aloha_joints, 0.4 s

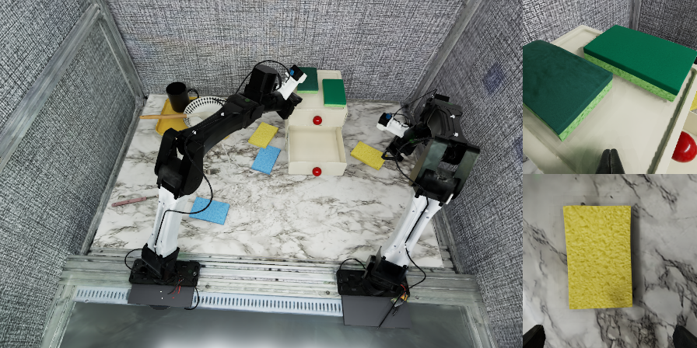R joints -22 125 106 -63 -21 -74, 446 -415 91, 26 28 -92, 81 -59 4, 91. L joints -31 126 111 -12 20 11, 511 -76 238, 54 -73 -41, -81 -59 -2, 0. Camera -200 6 900, 54 3 -84, 5 -100 0
[-0.546, 2.194, 1.945, -0.201, 0.353, 0.189, 0.00, -0.377, 2.188, 1.855, -1.100, -0.368, -1.299, 0.99]

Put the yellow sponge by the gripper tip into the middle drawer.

[-0.548, 2.202, 1.945, -0.242, 0.352, 0.186, 0.00, -0.381, 2.206, 1.848, -1.115, -0.407, -1.325, 1.00]
